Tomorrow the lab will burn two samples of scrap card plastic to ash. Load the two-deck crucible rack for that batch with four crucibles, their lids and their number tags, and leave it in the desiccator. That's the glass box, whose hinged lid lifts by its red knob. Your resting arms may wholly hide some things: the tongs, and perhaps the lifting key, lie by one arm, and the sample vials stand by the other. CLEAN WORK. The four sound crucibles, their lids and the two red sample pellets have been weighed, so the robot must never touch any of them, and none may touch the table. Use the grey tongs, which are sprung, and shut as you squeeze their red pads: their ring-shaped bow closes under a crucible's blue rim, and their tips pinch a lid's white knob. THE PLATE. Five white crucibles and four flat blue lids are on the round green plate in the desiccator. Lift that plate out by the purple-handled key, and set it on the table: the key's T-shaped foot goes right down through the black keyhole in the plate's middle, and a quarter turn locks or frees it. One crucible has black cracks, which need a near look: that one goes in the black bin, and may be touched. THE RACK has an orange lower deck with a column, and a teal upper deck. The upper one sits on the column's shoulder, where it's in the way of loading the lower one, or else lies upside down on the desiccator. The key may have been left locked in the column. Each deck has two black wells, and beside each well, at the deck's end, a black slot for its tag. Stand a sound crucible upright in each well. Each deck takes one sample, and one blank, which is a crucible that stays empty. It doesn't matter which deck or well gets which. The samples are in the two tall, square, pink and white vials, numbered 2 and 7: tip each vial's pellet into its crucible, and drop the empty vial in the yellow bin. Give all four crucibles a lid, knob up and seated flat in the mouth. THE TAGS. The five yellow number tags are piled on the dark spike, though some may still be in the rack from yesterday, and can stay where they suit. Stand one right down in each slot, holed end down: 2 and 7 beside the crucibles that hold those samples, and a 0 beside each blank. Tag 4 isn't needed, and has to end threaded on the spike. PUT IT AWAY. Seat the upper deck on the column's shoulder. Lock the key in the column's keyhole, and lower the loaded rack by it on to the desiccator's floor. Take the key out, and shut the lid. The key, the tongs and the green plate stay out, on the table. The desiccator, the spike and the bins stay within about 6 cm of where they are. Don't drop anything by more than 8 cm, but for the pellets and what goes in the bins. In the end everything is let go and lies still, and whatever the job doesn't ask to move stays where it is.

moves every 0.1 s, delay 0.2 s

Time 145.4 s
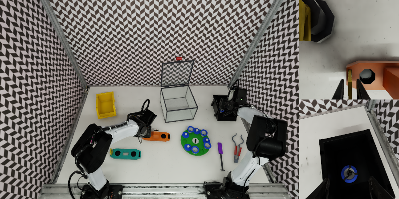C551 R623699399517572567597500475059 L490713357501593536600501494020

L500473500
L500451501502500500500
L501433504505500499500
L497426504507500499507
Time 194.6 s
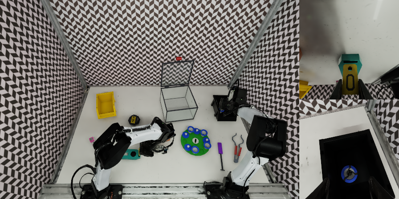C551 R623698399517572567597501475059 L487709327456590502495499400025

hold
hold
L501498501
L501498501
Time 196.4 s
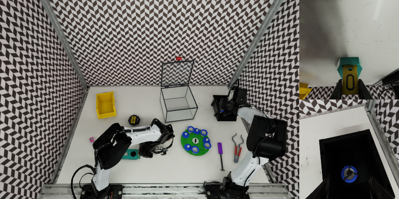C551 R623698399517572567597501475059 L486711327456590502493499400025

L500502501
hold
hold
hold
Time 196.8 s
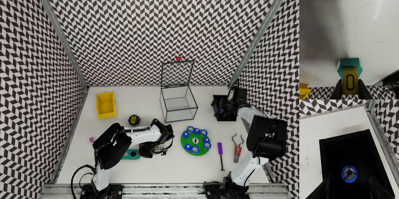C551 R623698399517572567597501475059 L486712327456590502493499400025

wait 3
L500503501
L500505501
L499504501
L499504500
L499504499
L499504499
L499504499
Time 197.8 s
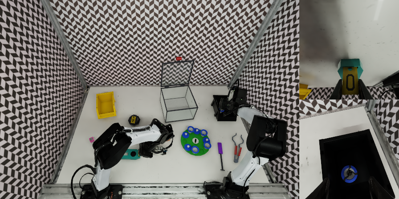C551 R623698399517572567597501475059 L487712327457590503493500400025

L499504499
L499503499
L499503499
L499502499
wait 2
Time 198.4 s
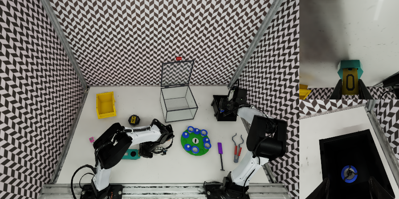C551 R623698399517572567597501475059 L487713327457590502493499400025

hold
hold
L499500500500500500517
L499500500500500500517
L499500500500500500511
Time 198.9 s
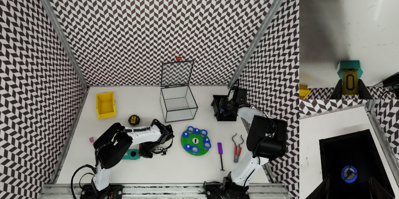C551 R623698399517572567597501475059 L486713327456590502493499400028

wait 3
R500494487499502500500 L500489500
R500488473498503500500 L500479500500499499500
R499483461497504501500 L500470500
R500482454497504501493 L501470502504494497500
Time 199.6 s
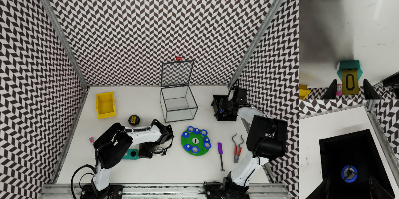C551 R623698398517572567597501475059 L486713327456590502493499400042

R502487452497505501493 L501473502506490495500
R502497449495505501500 L499477501508486494500
R501504462495504501500 L500482501507488494500
R501505463495504501500 L501484500507487494500
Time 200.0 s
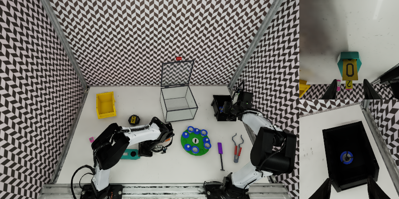C551 R622692386518573566596501473053 L486708327456590502498501400042

R501505460496504501500 L501485500508486493500
R501505451496504501500 L501485499509483493500
R501502463497503501500 L501487499507487494500
R501502464497503501500 L499488499507486493500
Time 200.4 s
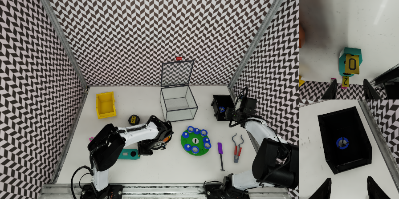C551 R622692374519575563595501470053 L485705328459591503509507401042

R500507462496502501500 L497489499507485493500
R499511451495502501500 L496489500508483492500
R498508463496501501500 L500489501507487493500
R497508465496500501495 L501490501508487492500
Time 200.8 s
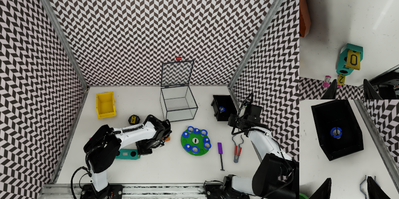C551 R623692363522576562594501465053 L484703327461592504521513403042

R496512463495500502495 L501490501508486492500
R496516453494501502500 L499489502510483491500
R495513464495500502500 L501489503508487492500
R494514465496499502500 L499490503508486492500
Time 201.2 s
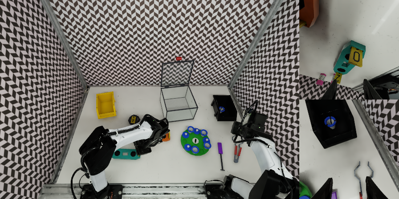C551 R623693351524576560593500462049 L482702327463593505533518407042

R494519463495499502500 L498491503509486492500
R494524454494500503500 L495491503510484492500
R494518467495499502500 L498490503508487493500
R493521475495499503500 L497489505510484492500
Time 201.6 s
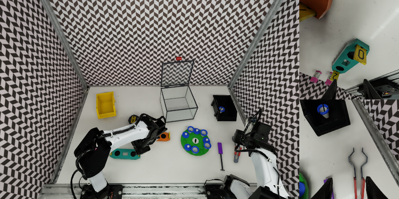C551 R623695340526577558591500460049 L481701328466594506545522414042

R493527479495498503500 L494489506512481491500
R493530479495499503500 L488488507515477490500
R495525481497499502500 L485486508516475489500
R496518487 L483487511517475489500
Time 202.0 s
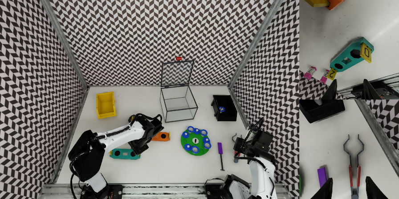C551 R623701331526580555591500458049 L478699328469595508559526423042

R497514490 L482488512517475490500
R496510495 L481489513517475490500
R496505498 L480488513517475490500
R497503500 L477488514518475490500
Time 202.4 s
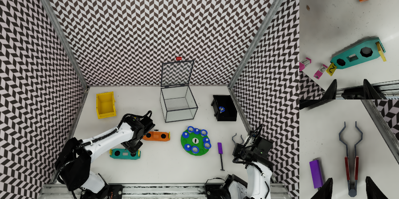C551 R622707327526581553590500457049 L471697329474596513577529443042

R498503500 L475489515518475491500
R498503500 L473490516518475491500
R498503500 L472490517518476491500
R498503499 L469491518518476491500
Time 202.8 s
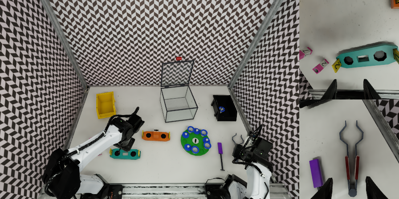C551 R622707327525581553591500458049 L462696331476595518590529468042

R498503499 L467491519518477491500
R499502499 L465492520518477492500
L464492521519478492500
L464494522519479492500
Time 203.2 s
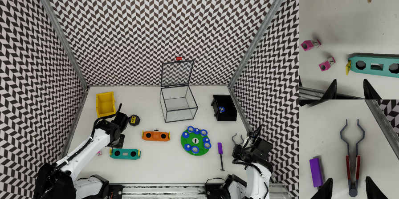C551 R622708326524581554591500459049 L450695334477594523597525497042

L463494523519480492500
L476494521516487493500
L477495523516489494500
L476495523516490494500
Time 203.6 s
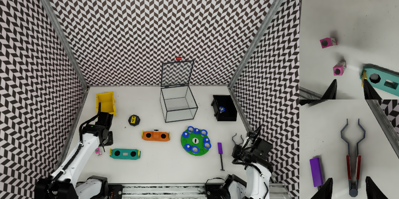C551 R621708326524581554591500459049 L435696336474593527595519526042

L473495523516490495500
L478497522515492496500
L485498522514495497500
L488500520513497497500
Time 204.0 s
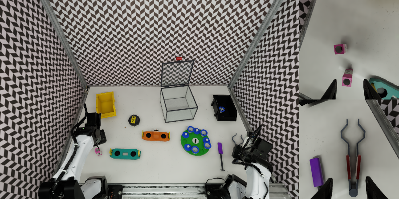C551 R622708326524581554591500459049 L426698339474592530590512542042

L490499520512497498500
L491498519511498499500
L493497518510499499500
L492497517510499499500
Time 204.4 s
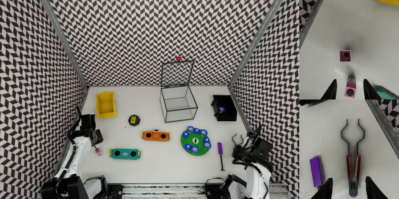C551 R622708326524581554591500459049 L422701340474591534587507548042

L493497516509499499500
L493497516509499500500
L494495516508499500500
L496494515508500500500
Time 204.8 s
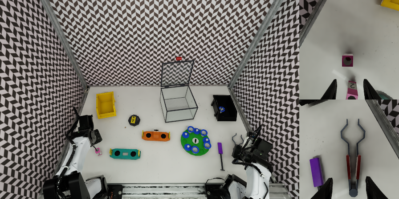C551 R622708326524581554591500459049 L420702342475590535586504551042

L498492514508501500500
L499491513508501501500
L499492512507501501500
L499492512507501501500
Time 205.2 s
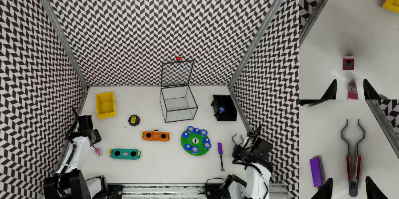C551 R622708326524581554591500459049 L419703342475590536585503553042

L499492510506501501500
L499493507505501501500
L500495504503501500500
L500497502
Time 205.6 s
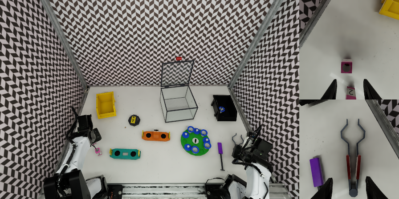C551 R622708326524581554591500459049 L419702345474588539585501552042

hold
hold
hold
R505510504
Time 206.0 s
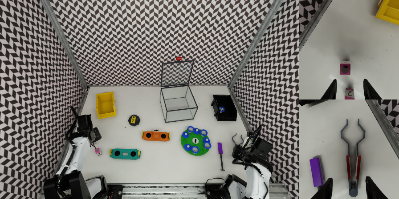C551 R622708326524581554591500459049 L419701346475587542586500552042

R510518507501501499500
R510519508
R508518510
R509510514503499497500
R509507515504499497500
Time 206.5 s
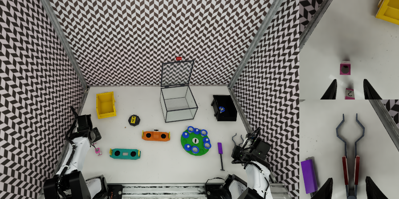C551 R623714327524582552591501457049 L419701345475587542586500552042

R506505511503500498500
R505505509503500498500
R504505508502500498500
R503507508
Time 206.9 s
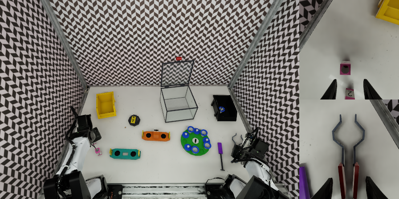C551 R626716329525581553591500458049 L419701345475587542586500552042

R502508507
R502508508
R501507506
R500505505
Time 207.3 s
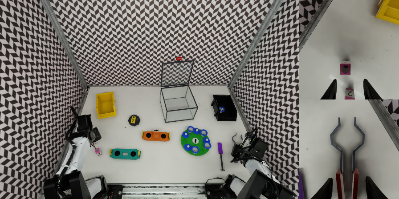C551 R627718331525580554591500458049 L419701345475587542586500552042

R499502503
R499502502
R498503500
R498504500
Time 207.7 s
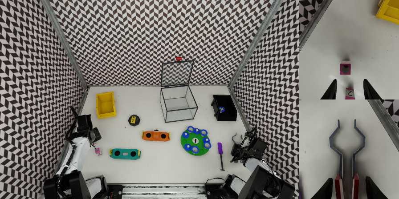C551 R628719333526580554591499458049 L419701345475587542586500552042

R498503499
R498502499
hold
hold
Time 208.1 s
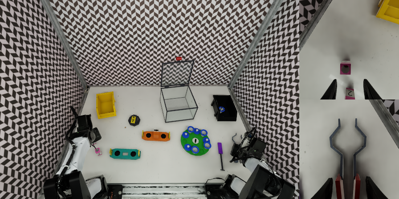C551 R627720333526580554591499458049 L419701345475587541586500552042

hold
hold
R500500500501500500471
R500500500501500500471
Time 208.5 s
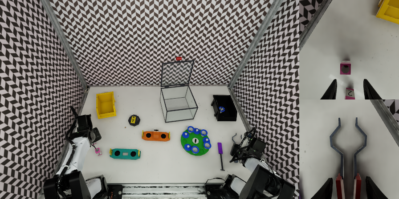C551 R627720333526580554591500457049 L419701345475587541586500552042

R500499501501500500485
hold
hold
hold
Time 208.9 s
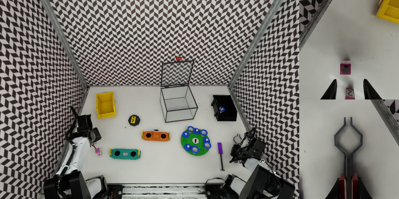C551 R627720333526580554590500457022 L419701345475587541586500552042

R500485500500499500500
R500472500
R495451500497495501500
R492437500495491502500
R478436493491488503500
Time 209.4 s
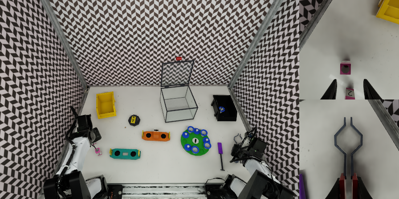C551 R627716332526580555590499457022 L419701345475587541586500552042

R464445483488487505500
R448458475485486507500
R442465470484488507500
R445476470485491505500
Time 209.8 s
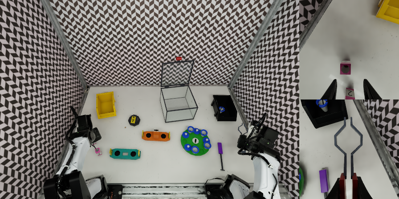C551 R623692335522579557594498467022 L419701345475587541586500552042

R453484470487495504500
R460489471488499503500
R478493478491503501500
R479491481493504500500
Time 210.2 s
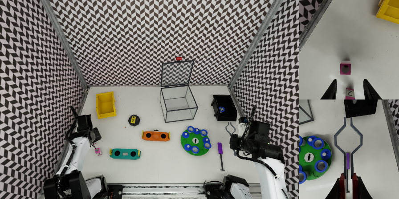C551 R603683330509585553599500484022 L419701345475587541586500552042

R477492483495504499500
R467490483496502499500
R480490487497505499500
R484494488498508499500
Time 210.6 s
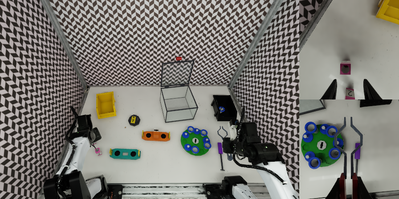C551 R591681324504588548600500491021 L419701345475587542586500552042

R482498489498509498500
R470500487498505498500
R482498492499507498500
R485501495501509498500
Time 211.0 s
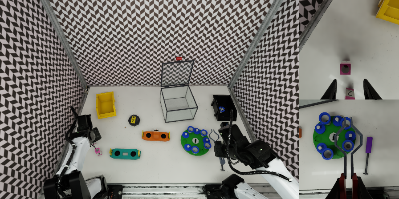C551 R580681319501590544600501495021 L419701345475587542586500552042

R482504496502509498500
R472510493501504498500
R482508496501506498500
R488516499502507498500
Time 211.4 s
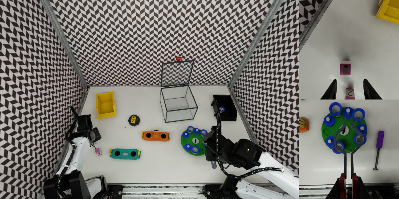C551 R571684316501591542600501496021 L419701345475587542586500552042

R491522500503506498500
R490525499503503498500
R490523501502502498500
R493513504503503499500
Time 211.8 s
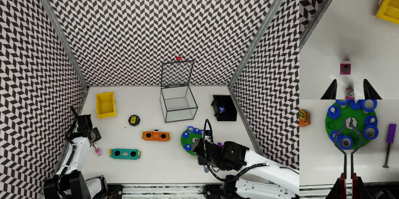C551 R565690313502592539600500494021 L419701345475587542586500552042

R497511505504502499500
R500511505503502498500
R503513504503501497500
R504510504503501497500
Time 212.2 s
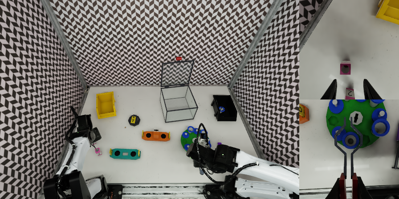C551 R561696313502592539600501493021 L419701345475587542586500552042

R504509504503501497500
R503508504503500496500
R503508504503500496500
R504508504502500496500
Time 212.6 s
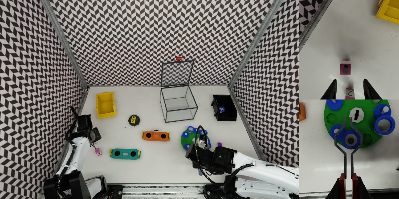C551 R561700313501592539600502492021 L419701345475587542586500552042

R505505504502500496507
R505503504502500496507
R506501503502500495505
R507501503502501495500
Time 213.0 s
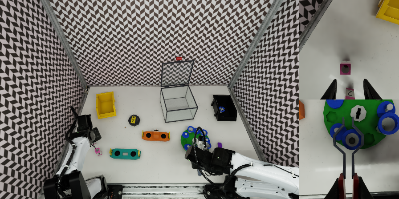C551 R560702313501592540600503493026 L419701345475587542586500552042

R508501503502501495500
R508501503502500495500
R507501502502500495500
R506501501501500496500
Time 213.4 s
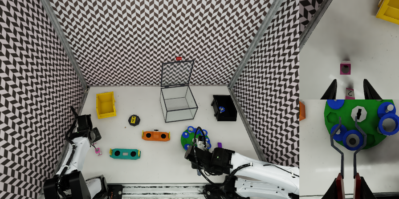C551 R560702313501591540600502493029 L419701345475587542586500552042

R504500501
R503500500
hold
hold
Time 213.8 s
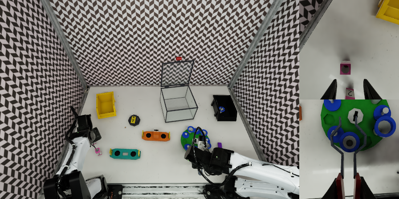C551 R562702314504591542600499492029 L419701345475587542586500552042

hold
R500503499
R500505497498500500500
R501508496497500500500
R500505497
R499504497
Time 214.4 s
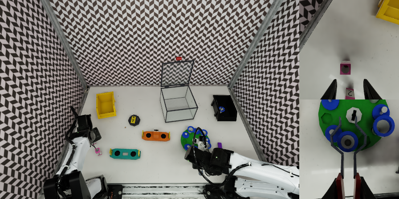C551 R563703314505591541600498492029 L419701345475587542586500552042

R497502498
R496502498
R496502498
R496502498498499502500
R497502498
R497501498
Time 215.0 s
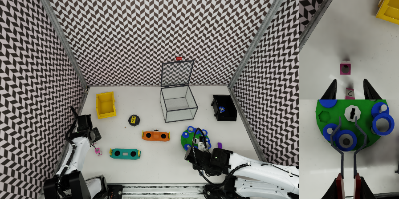C551 R563704313506591540600497492029 L419701345475587542586500552042

R498500499
hold
hold
hold
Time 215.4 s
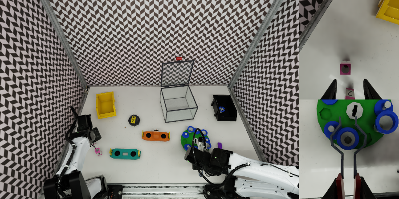C551 R562704313505592539600498493029 L419701345475587542586500552042

hold
R500502501
R500505501
R501506501
R501504501
R500502501
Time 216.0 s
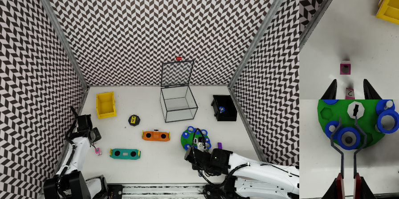C551 R562705313504592539600498493029 L419701345475587542586500552042

hold
hold
hold
hold
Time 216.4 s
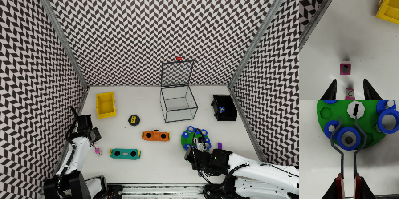C551 R562706313504592539600499493029 L419701345475587542586500552042

R501504500
R501507500
R500509500
R500509500
R499505501
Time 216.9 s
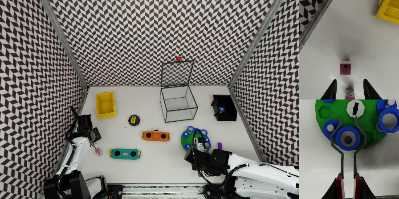C551 R563707313504592539600498493029 L419701345475587542586500552042

R498502501
R498500501
hold
hold
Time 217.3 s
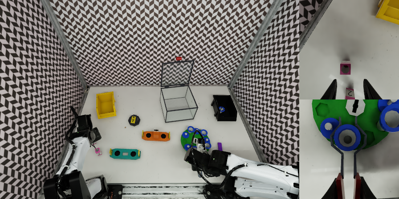C551 R563709313504592539600498493029 L419701345475587542586500552042

hold
R500500500500500500488
R500500500500500500488
R500500500500500500492
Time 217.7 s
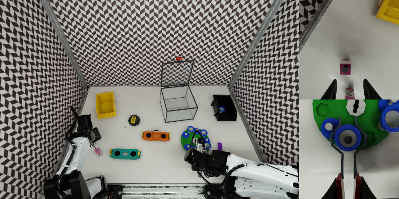C551 R562709313504592539600498493027 L419701345475587542586500552042

hold
hold
hold
R500489500
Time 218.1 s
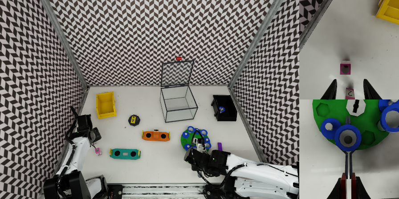C551 R562709313504592539600498493018 L419701345475587542586500552042

R499479500
R495456502
R491437504
R483429507
R481432507
R474445510498501495500
